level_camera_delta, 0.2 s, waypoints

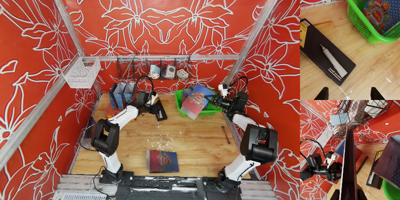R 352 601 565, -85 2 53, 34 78 52, 24. L 29 713 568, 59 66 47, 77 -28 -57, 51. Camera 881, -2 74 67, 100 2 0

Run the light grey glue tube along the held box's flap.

R514488519496508503496 L508521521500472510499
